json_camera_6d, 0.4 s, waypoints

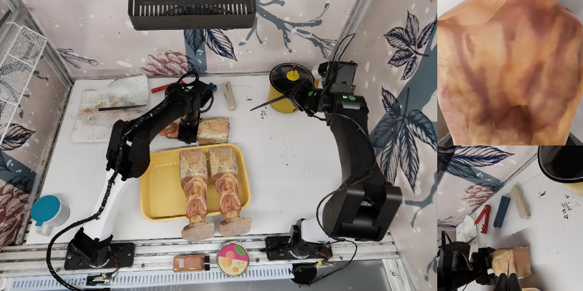R 211 -156 807, -46 -30 84, 67 50 55, 1. L -112 -52 1019, -10 37 93, 9 -92 37, 78. Camera 883, 1 -50 -86
{"right": {"position": [0.211, -0.156, 0.807], "rotation": [0.581, -0.813, 0.030, 0.672, 0.500, 0.545], "gripper": 0.001}, "left": {"position": [-0.112, -0.052, 1.019], "rotation": [-0.991, -0.118, -0.060, 0.087, -0.923, 0.375], "gripper": 0.078}}

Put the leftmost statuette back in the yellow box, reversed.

{"right": {"position": [0.211, -0.156, 0.807], "rotation": [0.579, -0.814, 0.031, 0.672, 0.499, 0.547], "gripper": 0.000}, "left": {"position": [-0.114, -0.064, 0.989], "rotation": [-0.993, -0.111, -0.045, 0.085, -0.916, 0.391], "gripper": 0.036}}
